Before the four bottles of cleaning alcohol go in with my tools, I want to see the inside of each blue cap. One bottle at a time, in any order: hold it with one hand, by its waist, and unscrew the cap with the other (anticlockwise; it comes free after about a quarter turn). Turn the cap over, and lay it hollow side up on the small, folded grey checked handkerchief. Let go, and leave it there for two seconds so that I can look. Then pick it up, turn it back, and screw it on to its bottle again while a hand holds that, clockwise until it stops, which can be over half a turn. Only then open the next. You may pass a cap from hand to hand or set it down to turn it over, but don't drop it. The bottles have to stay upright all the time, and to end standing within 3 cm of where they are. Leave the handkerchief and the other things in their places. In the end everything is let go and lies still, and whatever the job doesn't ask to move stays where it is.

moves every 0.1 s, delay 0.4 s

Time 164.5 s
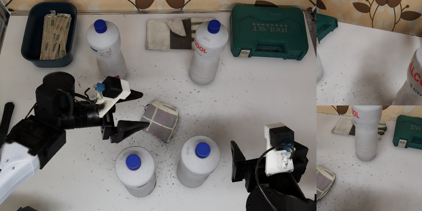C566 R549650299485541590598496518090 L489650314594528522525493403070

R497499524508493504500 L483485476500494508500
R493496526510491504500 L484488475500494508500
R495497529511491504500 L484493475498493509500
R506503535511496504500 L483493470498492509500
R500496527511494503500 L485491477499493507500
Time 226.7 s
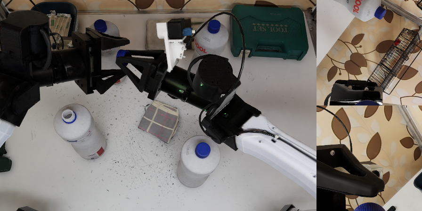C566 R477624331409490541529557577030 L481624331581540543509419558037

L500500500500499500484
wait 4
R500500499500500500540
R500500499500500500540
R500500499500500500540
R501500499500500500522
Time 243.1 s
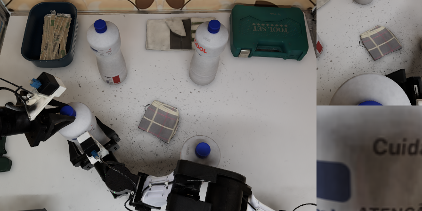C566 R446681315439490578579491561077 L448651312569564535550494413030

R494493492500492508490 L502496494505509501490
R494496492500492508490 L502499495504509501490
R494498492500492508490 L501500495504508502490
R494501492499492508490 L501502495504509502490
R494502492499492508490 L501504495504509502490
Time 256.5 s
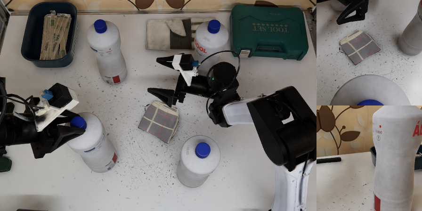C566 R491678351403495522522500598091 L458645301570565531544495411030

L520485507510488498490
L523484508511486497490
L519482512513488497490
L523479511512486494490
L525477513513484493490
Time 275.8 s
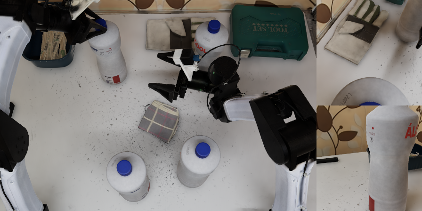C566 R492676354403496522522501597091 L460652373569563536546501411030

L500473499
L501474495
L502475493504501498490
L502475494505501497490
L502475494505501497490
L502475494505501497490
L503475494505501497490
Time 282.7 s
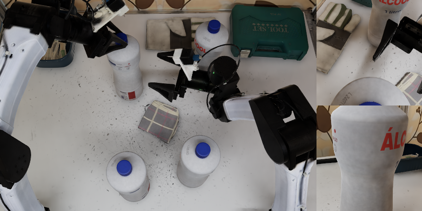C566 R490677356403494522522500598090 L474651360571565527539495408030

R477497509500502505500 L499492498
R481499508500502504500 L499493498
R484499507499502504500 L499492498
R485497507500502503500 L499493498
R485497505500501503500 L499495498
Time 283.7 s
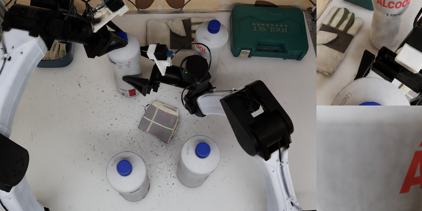C566 R473676360403487521521499598090 L475648361571563530539500408030

R493502502
R495502502
R495502502
R495502502
R496502501 L500502501
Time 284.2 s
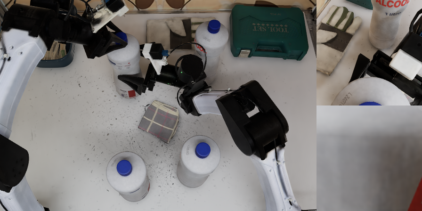C566 R470676360403486521521498598090 L475648360571564530539499408030

R497502500 L500502501
L500502501
L500502501
L500502501
L500502501
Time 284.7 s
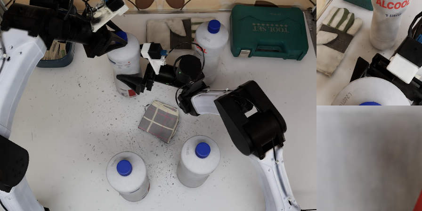C566 R469676361404485522522499598090 L475648361571564530539500408030

L500502501
L500502501
R500500500500500500469 L500502501
R500500500500500500469 L500502501
R501500501500500501483
R501500501500500500484 L500502500
R501500501500500500484 L500502500
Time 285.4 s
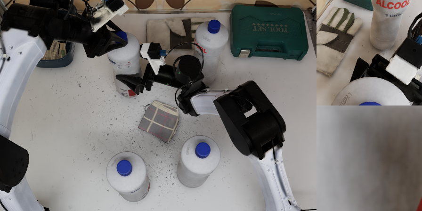C566 R469677361404485522522500598084 L475648361571564530539500408030

L500502500
R501494500 L500502500500497499490
R501489500500501500490 L500502500500495499490
R501489501500502500490 L500503500500487499490
R501487500502503501490 L499502499500480500490
R501485499502504502490 L500500499500475501490
R501483500502506502490 L500500500500473501490
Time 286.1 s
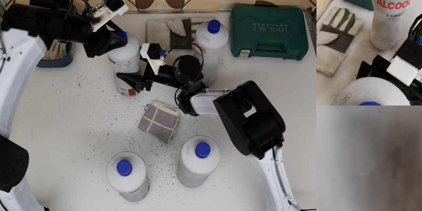C566 R469677361403485522522501598076 L475648361571563531540500408030

R502483502502507502490 L500499502500471500490
R502482502502508502490 L499498502501471500490
R502479502503508502490 L499495502501470499490
R502478502503508502490 L499494501502470499490
R502477502503508502490 L499492501502470499490
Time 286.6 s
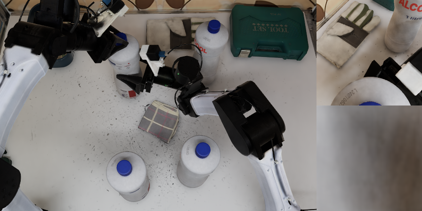C566 R468679360404487523523502597076 L474650361560564548563500422030

R502476502503507502490 L499491500503470499490
R502476501503507502490 L498492500503470499490
R502477501503507502490 L497492499504470499490
R501477500503507502490 L495492499504470499490
R501477500503507502490 L495492499504469499490
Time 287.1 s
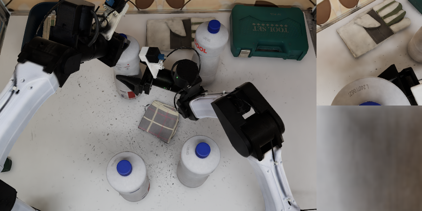C566 R469680361405488528528502596076 L474651361541566563584501445030

R501477500503507502490 L494492499504469499490
R502478501503507502490 L495493500503468500490
R503479502503508502490 L496494502503468500490
R504482503502508501490 L496497502502468500490
R503484500502507500490 L494500500502468501490
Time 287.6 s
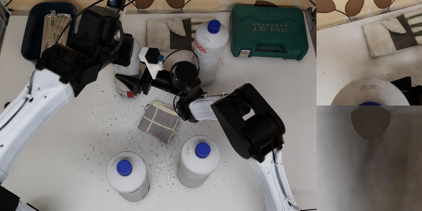C566 R468679361406487533533502594076 L474650361517565574597502475030

R501483499501506500490 L493500499502467502490
R500482498502506501490 L493500497502467503490
R499482497502505501490 L492500496502467504490
R498488495502503500490 L491497494505475505490
R496485492505500502490 L487502491504483510490
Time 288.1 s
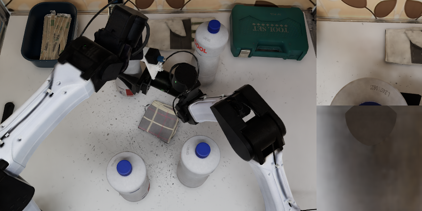C566 R469678362409486540541501591076 L474648362491565575599500512030

R497485492505499503490 L474514492504486518490
R498489492505499503490 L471511495507488522490
R497492492505499503490 L472508486501491514490
R498494492505499503490 L475500480497493505490
R497494492505499503490 L476499479494494502490
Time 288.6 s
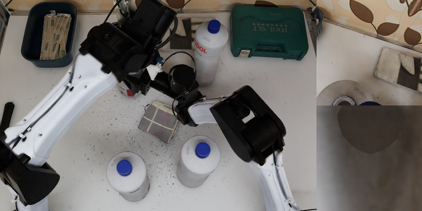C566 R470681364411490545545502589076 L480638362483558579594487530030

R497495492505499502490 L477507477491495502490
R497496493504499502490 L479516478490495503490
R497496493504499502490 L480523478488495505490
R497496493504499502490 L480525480488495507490
R497496493503499501490 L480527481488496508490
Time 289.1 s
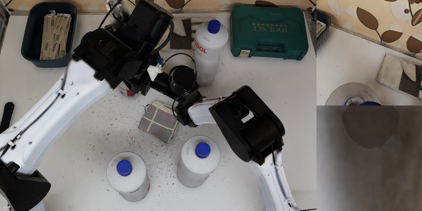C566 R470681363412488545546502589076 L477633359483555581592481533030

R498497494503499501490 L480527481489496508490
R498497494503499501490 L479525481489496508490
R498497494503499501490 L478526483490495509490
R498497495 L479527487490495511490
R498497496 L479529489491495513490
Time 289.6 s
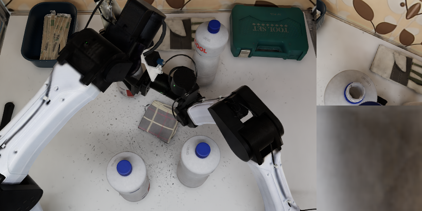C566 R470681363412487545546501589076 L477632354489560579591473533030

R498497497 L480530491491495514490
R498497497 L479529492492495514490
R498497497 L479528492492494514490
R498497497 L479528493492494514490
R499497498 L480523494493495513490
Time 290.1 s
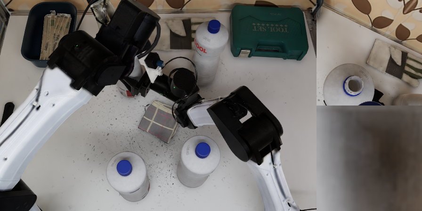C566 R470681363412486545546499589076 L477632352493562578590470532030

R499497498 L484517496495495511490
R499497498 L487511498497496509490
R499497498 L492507501499497506490
R499497498 L496506502499499503490
R499498499 L500506502
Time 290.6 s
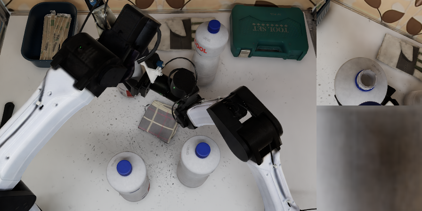C566 R470681363412486546546499589076 L474637349487566574591478536030

R499498499 L501505502
R499497499 L502503502
R499497499 L502501501
R499498499 L502500501
R500498499 L502499501
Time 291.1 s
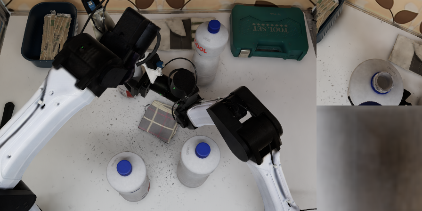C566 R470681362412486545546499589076 L472638349482566573591483539030

R500498499 L502499501
R500498500 L502499501
R500498500 L502499501
R500498500 L502499501
R500498500 L502499500
R500498500
R500498500
R500498501
R500498501500500501515
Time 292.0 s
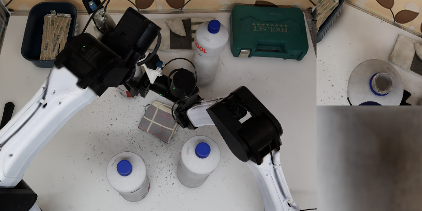C566 R470681362412486545545499589076 L472639349481566573591483539030

R500498501500500501515
R500498501500500500512
R504504507500503498500
R505505507500503497500
R504505507500503497500
R516506500499503495500 L499497490497500493490
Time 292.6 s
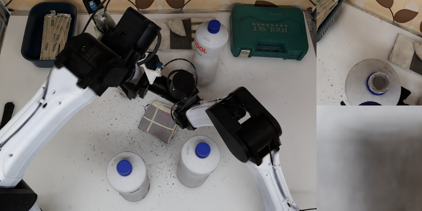C566 R468679360411483542543501590090 L472639349482567572591483538030

R528505494498503494500 L498495480493501485490
R538505485497502493500 L496491475490501480490
R542501481498501493500 L492486471489500476490
R533498485499500495500 L492485474491500480490
R532491488498499497500 L495484476491500480490
R533486488496498498500 L498485477490501479490
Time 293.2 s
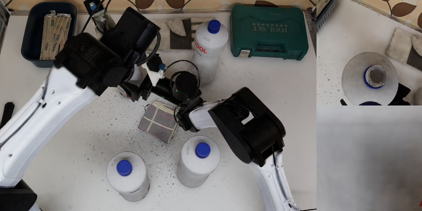C566 R472680359411487544544501590090 L473640348487570570590479538030

R531487489495498498500 L498486480492501481490
R531481490492498500500 L497483480492501480490
R529480488489497501500 L499480479492501479490
R526484487487497500500 L499481481492501480490
R525479487485498502500 L499480481492501480490
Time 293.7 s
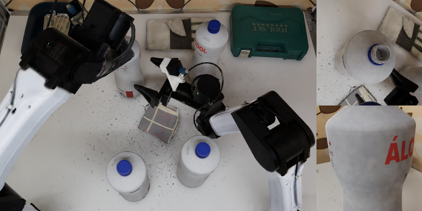C566 R487675353410492543544501590090 L471637342506580560583462541030

R521478486483498503500 L500480481491501479490
R519482486482498503500 L500480482492501480490
R514480484481499503500 L501479482492501479490
R511480483480500504500 L501478481491502479490
R508483483480501504500 L501477482492502480490
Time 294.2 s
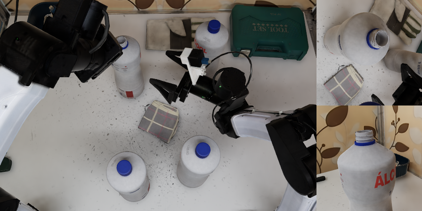C566 R497661349409491541541509591090 L470634339524582552574450545030

R503483483479503505500 L502477482492502479490
R497485481478504506500 L504480482491502479490
R494487481478504506500 L503480482491502479490
R491486482479506506500 L503479483491502479490
R489487484480508507500 L504477483491503479490
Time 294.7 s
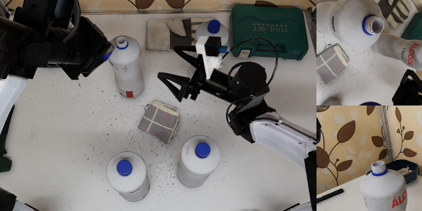C566 R500647344409490541538522590090 L469630337540580545563440550030

R487486486481508507500 L504477483492503479490
R485482487482509507500 L505477483492503479490
R485478489483510508500 L505479484491503478490
R486479491485511507500 L505481484491503480490
R486483493486511507500 L505482485492503481490
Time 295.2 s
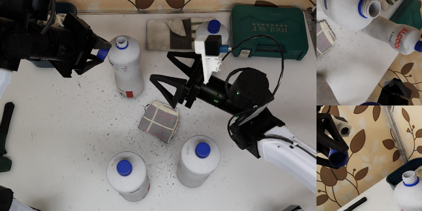C566 R494635331411490544535543583090 L469627335559573536548433557030

R488487497487511506500 L505482486493503482490
R489490499488510505500 L505483487494502483490
R492492501491509504500 L504483488495502486490
R494494504492508503500 L504483488497502488490
R494498506493507502500 L503483488498502489490
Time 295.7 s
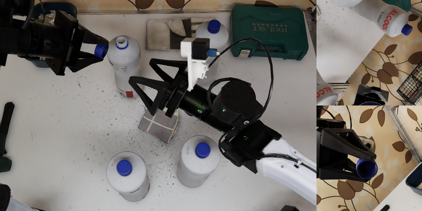C566 R486624324414488550535558573090 L469624334573562528534431564030

R493501506494506501500 L502485489498501491490
R492504506495505500500 L502487489498501492490
R491506506495505499500 L502487489499501492490
R492505506495505499500 L502487489499501493490
R492503505496504500500 L501487490499501493490
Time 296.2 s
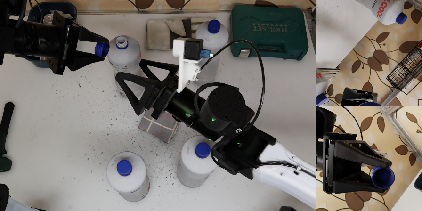C566 R482618322418487555535565567090 L470622334579556525527431567030

R494505505496504500500 L501487490500501493490
R496507506497503499500 L501488490500501494490
R497508506497503498500 L501489490500501495490
R498507506497502498500 L501488490500501496490
R498507505498502498500 L500490491500501497490
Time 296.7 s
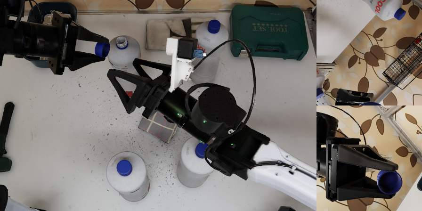C566 R479617322419487558535567565090 L470621333582552524525431568030

R498508505498502498500 L500494494
R499508504498502498500 L500498497
R499505502
hold
hold
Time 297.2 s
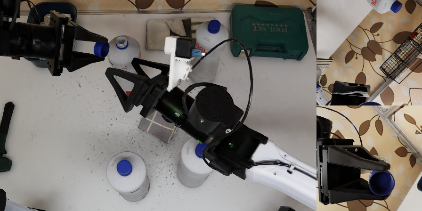C566 R479618322420488559537568563090 L471618331584549523523429567030

hold
hold
hold
hold
hold
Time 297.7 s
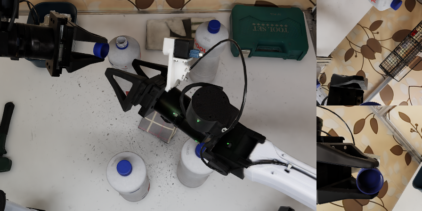C566 R478619323421490560539568562090 L471618331584549523522430568030

R492498507500500501478
R485497513500500501478
R486498513500500500489
R488499512
R491496510
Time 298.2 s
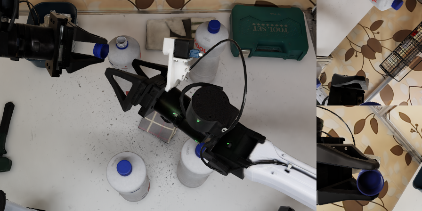C566 R478619323421490560538568562085 L471619330584549523522430568030

R490495511
R493498509
R495501508
R496501507
R495500508
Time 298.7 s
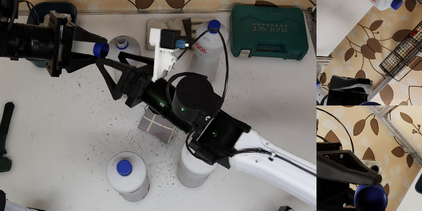C566 R472618328421490560538569562068 L471618331584549523522430568030

R496501508
R496501508
R496502508
R498501506
R500503505
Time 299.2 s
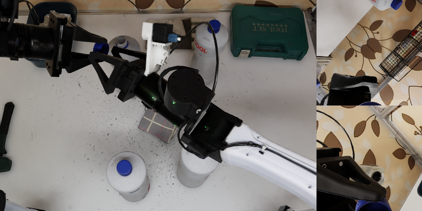C566 R469617330421490560538569562068 L471618331584549523522430568030

R502503504
R502502504
R502502503
R501503503
R501502502
